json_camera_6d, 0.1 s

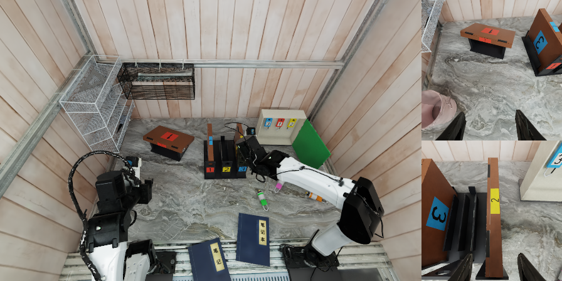R 152 52 845, -4 -16 99, 100 -1 3, 52. L -236 141 681, 5 -24 97, 100 5 -4, 56. Camera 878, 1 -62 -78
{"right": {"position": [0.152, 0.052, 0.845], "rotation": [-0.006, -0.988, -0.157, 0.999, -0.011, 0.034], "gripper": 0.052}, "left": {"position": [-0.236, 0.141, 0.681], "rotation": [0.042, -0.969, -0.242, 0.998, 0.052, -0.036], "gripper": 0.056}}

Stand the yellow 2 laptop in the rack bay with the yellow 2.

{"right": {"position": [0.152, 0.052, 0.845], "rotation": [-0.006, -0.988, -0.157, 0.999, -0.011, 0.034], "gripper": 0.052}, "left": {"position": [-0.236, 0.129, 0.677], "rotation": [0.050, -0.955, -0.294, 0.998, 0.060, -0.026], "gripper": 0.056}}
